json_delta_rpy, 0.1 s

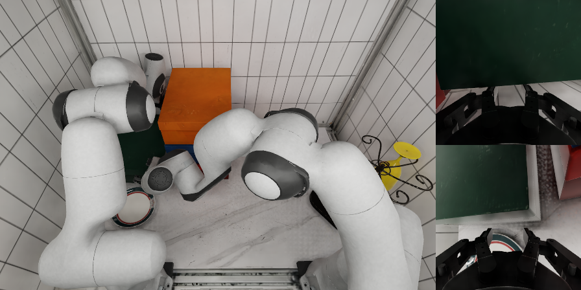R 351 348 57, 43 38 -82, -7 -89 -44, 55. L 729 366 111, 8 18 -98, 6 98 18, 42. Camera -125 57 881, 64 0 -77, 0 -100 -1

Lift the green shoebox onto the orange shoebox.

{"right": {"position": {"x": 8.8, "y": -1.6, "z": 2.8}, "rotation": {"roll": -0.1, "pitch": -0.5, "yaw": -0.5}}, "left": {"position": {"x": -5.8, "y": 0.4, "z": -3.2}, "rotation": {"roll": 0.1, "pitch": 0.9, "yaw": 0.0}, "grip": 0.49}}
